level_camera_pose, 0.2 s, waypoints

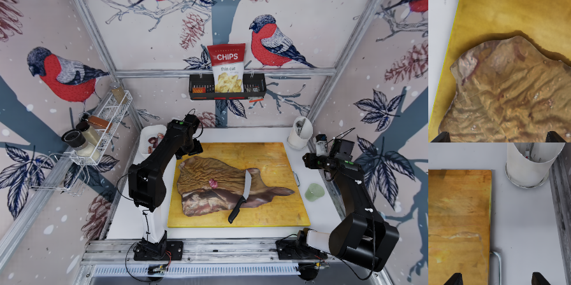R 452 679 473, 0 72 70, 100 0 0, 53. L -128 698 511, -4 98 21, 94 -4 33, 74. Camera 876, -1 76 65, 100 1 0
R613670368500572570600500500053 L468674378496598521594496533074

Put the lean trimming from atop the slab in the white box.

L480670360500600508597498523075
